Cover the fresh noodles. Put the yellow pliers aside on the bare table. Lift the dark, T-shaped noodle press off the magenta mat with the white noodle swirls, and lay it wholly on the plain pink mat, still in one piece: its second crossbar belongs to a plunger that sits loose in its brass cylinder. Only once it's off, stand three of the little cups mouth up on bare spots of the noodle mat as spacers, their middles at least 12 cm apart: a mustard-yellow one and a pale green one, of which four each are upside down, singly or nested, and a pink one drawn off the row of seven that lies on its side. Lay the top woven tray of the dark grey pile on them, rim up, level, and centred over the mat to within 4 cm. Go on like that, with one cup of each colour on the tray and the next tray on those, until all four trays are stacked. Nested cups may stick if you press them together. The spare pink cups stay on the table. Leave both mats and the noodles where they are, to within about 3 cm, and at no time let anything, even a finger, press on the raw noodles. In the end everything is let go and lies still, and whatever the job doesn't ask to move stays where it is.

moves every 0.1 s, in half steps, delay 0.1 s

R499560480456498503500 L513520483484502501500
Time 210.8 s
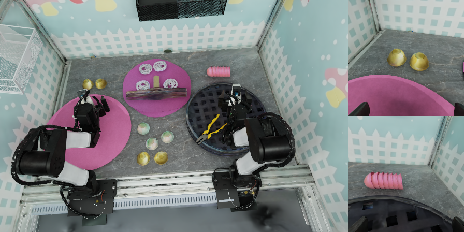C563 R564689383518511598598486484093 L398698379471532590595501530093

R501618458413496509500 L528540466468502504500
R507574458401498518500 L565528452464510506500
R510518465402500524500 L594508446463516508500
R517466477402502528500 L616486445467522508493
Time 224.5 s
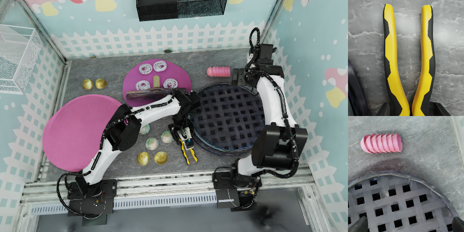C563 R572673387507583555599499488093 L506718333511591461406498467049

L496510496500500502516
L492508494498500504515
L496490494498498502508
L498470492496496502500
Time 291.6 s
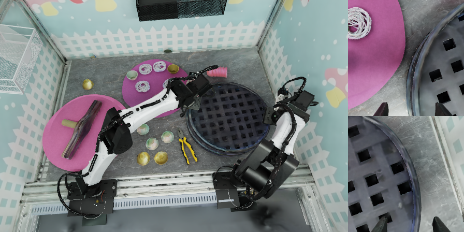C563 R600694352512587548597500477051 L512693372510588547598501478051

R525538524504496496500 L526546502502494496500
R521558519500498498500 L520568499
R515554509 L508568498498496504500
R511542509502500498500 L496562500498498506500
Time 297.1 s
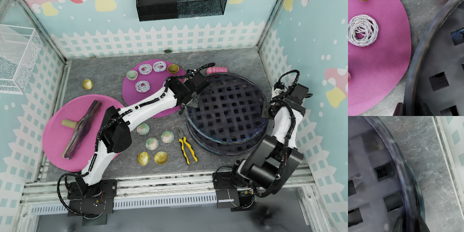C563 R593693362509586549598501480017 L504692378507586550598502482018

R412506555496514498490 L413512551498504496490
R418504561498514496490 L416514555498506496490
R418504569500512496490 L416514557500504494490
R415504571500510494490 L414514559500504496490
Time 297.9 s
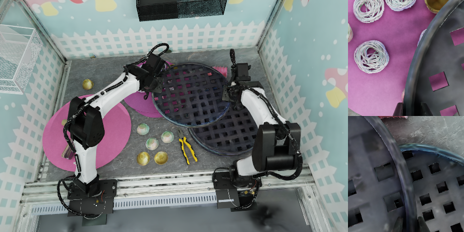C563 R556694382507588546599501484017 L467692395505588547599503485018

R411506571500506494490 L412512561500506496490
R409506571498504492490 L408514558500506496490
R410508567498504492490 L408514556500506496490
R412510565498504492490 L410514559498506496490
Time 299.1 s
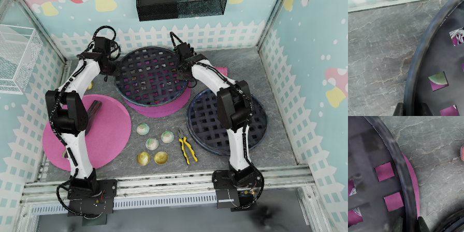C563 R512697409502587549599503490017 L423694417501586551600504491018

R518562505499506490490 L517582511495502492490
R518558507499504490490 L515576509495502492490
R518554507499504490490 L513572509495500492490
R518554505499504490490 L514570507492500494490
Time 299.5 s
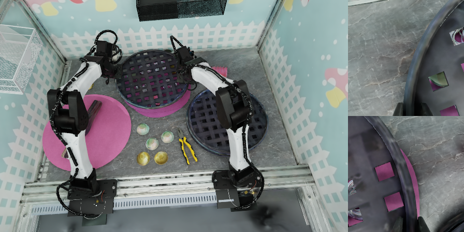C563 R512701409503587548599503490017 L423698417502586550599504491018

R518548505499504490514 L516564507492500494514
R518544505499504490500 L514562505492500494500
R518540505499502488512 L514560503492502494512
R522538505499500484500 L508564495488502499500
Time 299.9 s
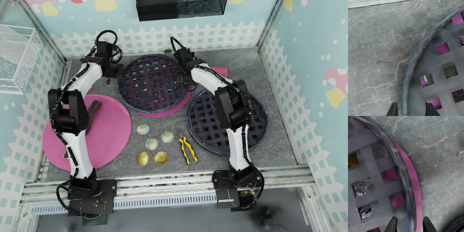C563 R512702409501587549599505487030 L424698419504584553600500491030

R526542500495498482513 L503570486482502501513
R528540494493498482513 L499576478478502503513
R527514490493498484507 L500560474478502503507
R525488490495498484500 L498540470476502505500
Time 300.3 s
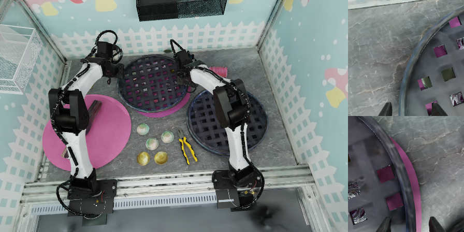C563 R512706409504589546599503487043 L425699419505585552600499491043

R520458495499498486500 L499510478482502503500
R516428505503498488500 L501478490488502503500
R511420513506498492500 L500472500492502502500
R511426513508498493500 L500478500494502502500
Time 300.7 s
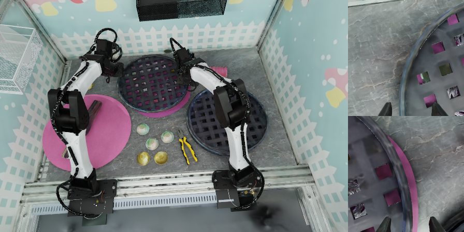C563 R513702409505589545599501486043 L425695419505586551600499491043

R516452503505498490500 L498506492490502503500
R518468497503498490500 L497526486488500503500
R518472499503498490500 L497530486488500503500
R518472501505496490500 L499528490490500503500
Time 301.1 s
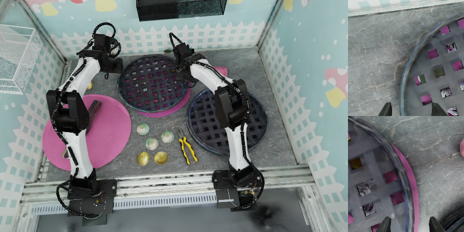C563 R512698409505589546599502486043 L425690420506585552600499491043

R516470503504496492500 L499528490490502503500
R516470503504496492500 L499528490490502503500
R512470503506498494500 L498526492490502503500
R508474502506498496500 L498524496492502503500
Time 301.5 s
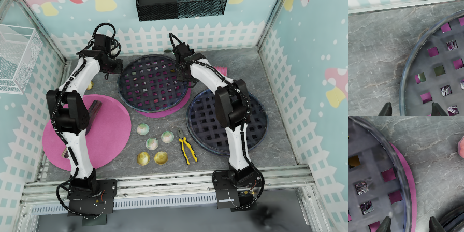C563 R513697409506589546599499488043 L425691418505586550600499491043

R504480502 L500522500494502502500
R502490500 L500516500
L500506502
hold
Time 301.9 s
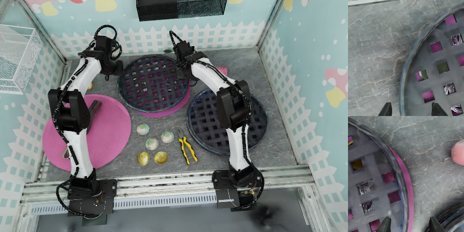C563 R514694410507587548599498489043 L425694418505588547600499490043

L500496502
hold
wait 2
R493500478496492500506
R487496457494482500506
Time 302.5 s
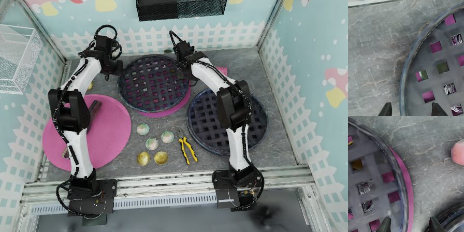C563 R514694409507587548599498489046 L425694418505588547599500490043

R475488414492474500513
R459484381490468499510
R424490361492466502512
R400504360490466501508
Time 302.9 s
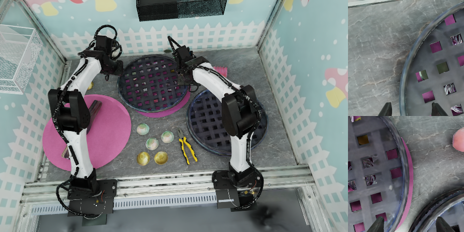C563 R510690394502588547600497502061 L425694418505588547599500490043

R388524363488470501510
R388536367486474499506
R390540369486476499509
R388536371488476499506
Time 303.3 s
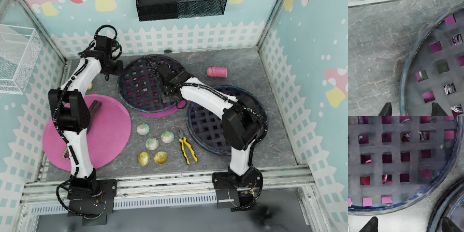C563 R489691372493590543597497523074 L425694418505588547599500490043

R381544382490472499507
R376558394490468497505
R384578427488470493500
R389588453488474493500
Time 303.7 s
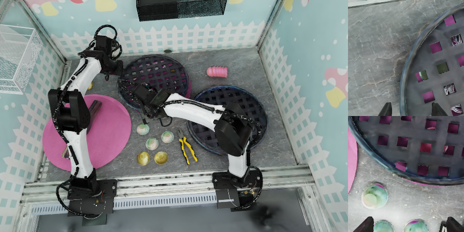C563 R470696354485591538591498541081 L425694418505588548599500490043

R413578475490482495500
R435562484492484498500
R461540488494490500500
R475528490494492500500
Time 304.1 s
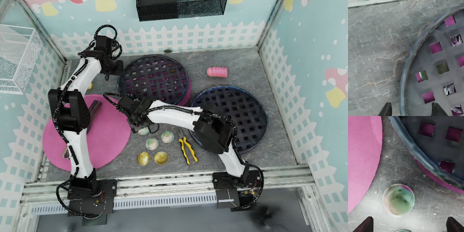C563 R460703352484593535588497548081 L425694418505588548599500490043

R482526493494494500500
R486528493494496498500
R489530491494496498500
R489532491494496498500
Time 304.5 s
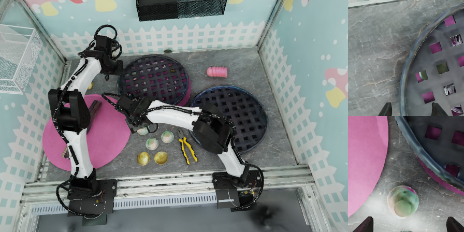C563 R459703352483592534588498548081 L425694418505588548599500490043

R493528492494496498500
R492518494
R496506498
R496498500
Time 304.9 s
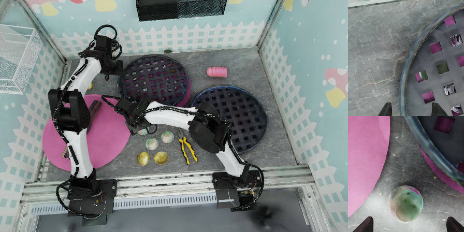C563 R458707351484594531587498550081 L425694418505588548599500490043

hold
hold
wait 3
R492514502502500502500
R484528505504500506500
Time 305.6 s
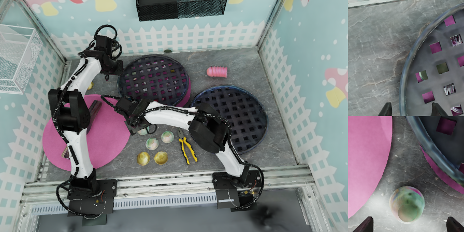C563 R457706351483593532587499550081 L425694418505588548599500490043

R488552501504500504500
R500574498500500498500
R510574495498500494500
R510562497
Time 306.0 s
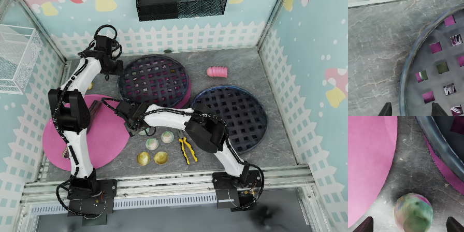C563 R455713351481593532586500551081 L425694418505588548599500490043

R510542497
R508532498500502498500
R508524498
R510520497
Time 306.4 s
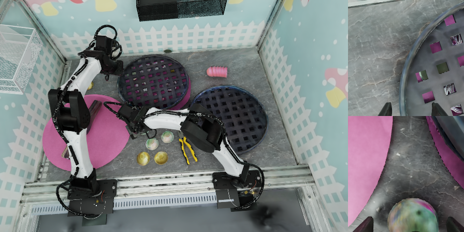C563 R455718351482593532586500551081 L425694418505588548599500490043

R512516497
R512514497
R512514497
R514514497
R512514497
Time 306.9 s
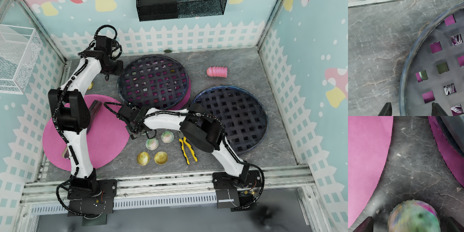C563 R456719351482593532586499551081 L425694418505588548599500490043

R510510497
R508506498
R508506498
R508506498
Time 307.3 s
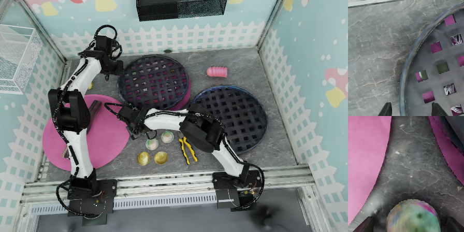C563 R456719350482593532586499551081 L425694418505588548599500490043

R508506498
R508504498
R508502498
R508502498
R508502498
R508502498
R508502498
R508502498498500496488
R508502498498500496488
R508500498498500496481
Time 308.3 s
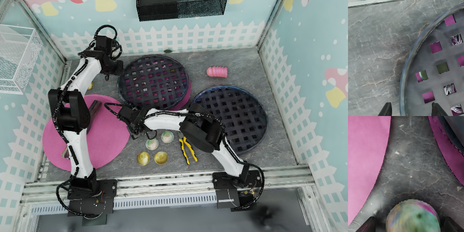C563 R456719350482593532586499550070 L425694418505588548599500490043

R506500498498500496487
R506500500498500496481
R504500500500500498487
R510502499498500494489
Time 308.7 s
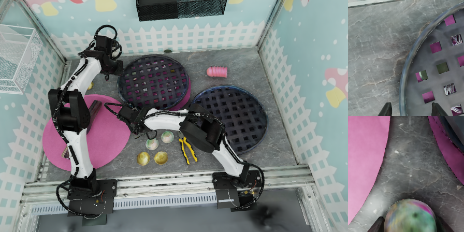C563 R456719350482593532586499550057 L425694418505588548599500490043

R516504495497500492489
R520484493497500490489
R525464491495500488490
R514428495498498492490
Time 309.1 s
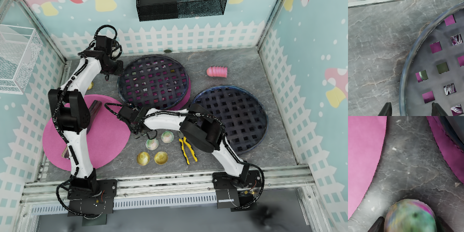C563 R458719349487594531587496550057 L425694418505588548599500490043

R496392502502498502490
R475378512507498514490
R463372518511498523490
R467396516511498521490
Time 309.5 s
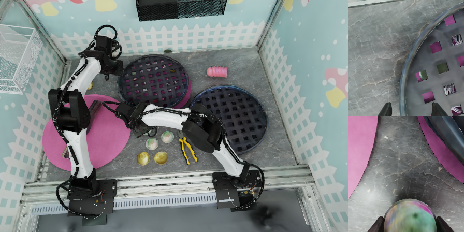C563 R460712348492596528586493550057 L425694418505588548599500490043

R473422512509498519490
R477442513509498517490
R477448513509498517490
R475446512509498519490
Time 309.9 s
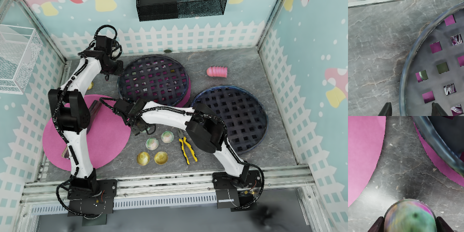C563 R460708349491596528586493550057 L425694418505588548599500490043

R475446514509498519490
R475450512509498517490
R475460510507498514490
R479478509505500510490
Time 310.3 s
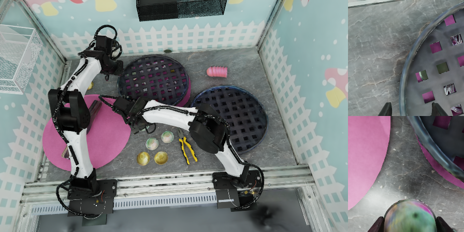C563 R458702350486594531586497550057 L425694418505588548599500490043

R490494505
R498504502
R500504500
R502504500
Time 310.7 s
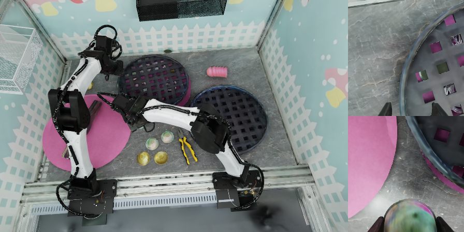C563 R456701350483593532586498550057 L425694418505588548599500490043

R502506500
R502504500
R502504500
R502504500
R502504498
R502504498
R502504498
R502504500
R502504500
R502504498
R502504498
R502504500
R507504480476502503490 L510480503515496483500
R512502461454506505490 L518460503530492466500
R510480463431514514490 L512440463539484446512
R507460476419524521490 L504416436548476433512
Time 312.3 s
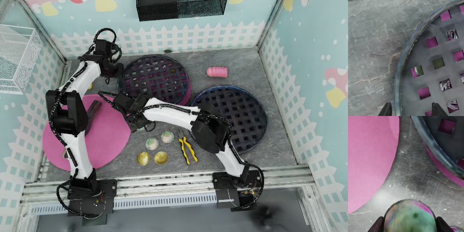C563 R457699348481596520587507548057 L427695413513585551599489492048

R505450488408530528490 L492406409555468421517
R507452486398532530490 L492400403561462416511
R507454482392530531490 L508416398566460410517
R501450480392530535490 L520430397566458408511
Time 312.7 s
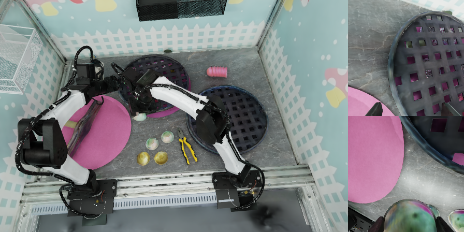C563 R458688355464592489590538522057 L424688389528563572589455505070

R497442482391528539490 L528450396564452408516
R493434486393528543490 L528458396560446408511
R494432496397528546490 L548434401562448410511
R498434502399528546490 L552408409564448410505
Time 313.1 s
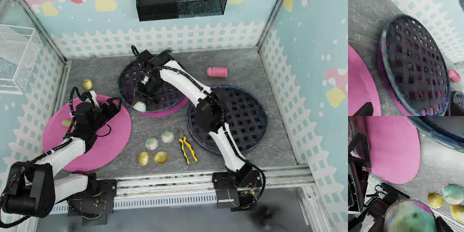C563 R459679359442571461581557485056 L433692364532535588562422508088

R500442502409524542490 L573370422562458412500
R500450502420522537490 L581356429556464411500
R500466494434516528490 L585384447537474426500
R500478492449510521490 L587426461520482443500
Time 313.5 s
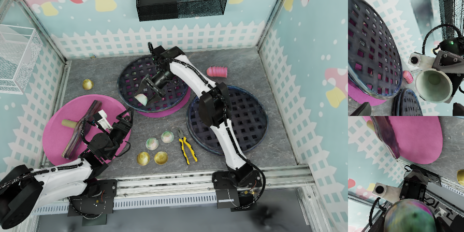C563 R461674362427545450567557453056 L456676348537499593530405487090

R497476492467506518490 L548456505508478464500
R494474494479502517490 L518458533508476472500
R496478494483502513490 L490456537509478477500
R496476494487500511490 L490476525505486486500
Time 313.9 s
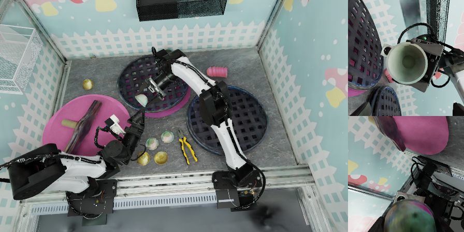C563 R461674361424538447564555447056 L463673349530493595520403486090

R498480494487500509490 L495490512502492492500
R498480494487500509490 L497492510500494496500
R498482496489500509490 L499494510500494496500
R500488496494500506490 L502496508
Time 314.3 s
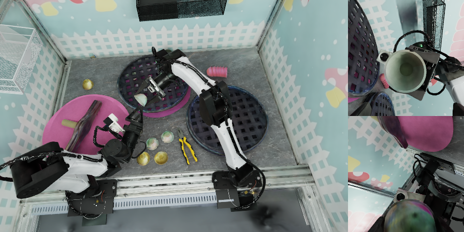C563 R460672361423534446563555445056 L463672350528491596517403486090

R500494498 L502498508
L500502506
hold
hold
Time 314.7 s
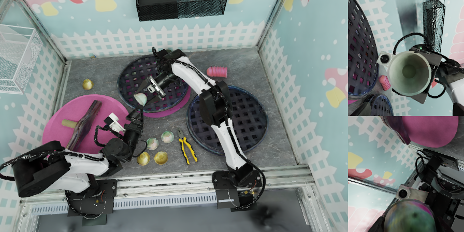C563 R460671361422532446562555444056 L463672350526491596517402487090

hold
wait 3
L517496509504512498500
L533492520506524494500
L521494545506522494500
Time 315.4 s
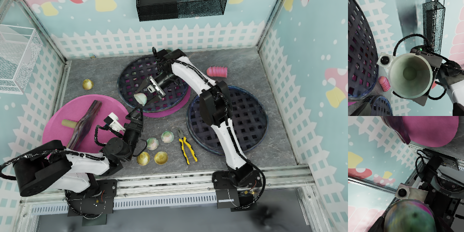C563 R460671360422532446562555444056 L463672353527491596517402486090

L508494561504518496500
L495488552504510496500
L492484536504508496500
L503490512504510498500
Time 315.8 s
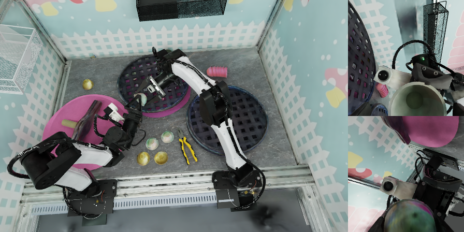C563 R460671361422532446562555444056 L460671363528488595514402484090

L508496502502510500500
L512498495502510500500
L512498495500508500500
L508498497500506500487
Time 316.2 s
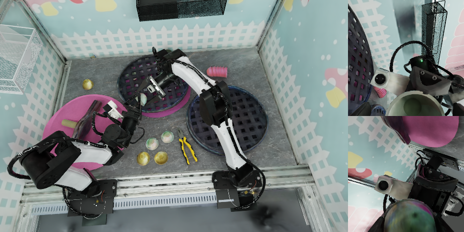C563 R460671361422532446562555444056 L460670364529488595513402483090

L506498496500504500487
L504498496500504500478
L502498498500502500485
L502498498500502500478
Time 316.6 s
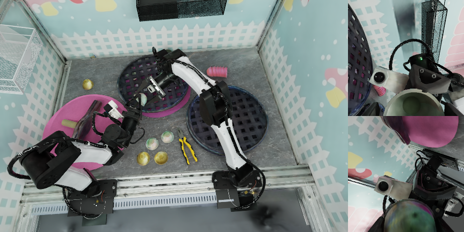C563 R460671361422532446562555444056 L461670363531487594513402483064

L500498498500500500485
L498500500500500500491
L498500500500500500492
R500500500498500502514 L498500500500500500492
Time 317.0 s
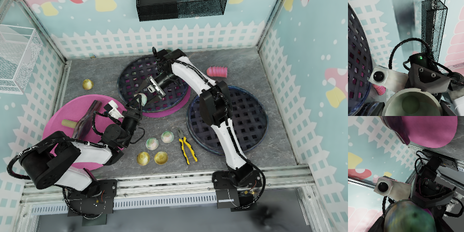C563 R460671361422532446562555444056 L461670363531488594513402483057

R500500500498500500507
R498500500498500500521
R500502500498500500514
R507504490496498498509
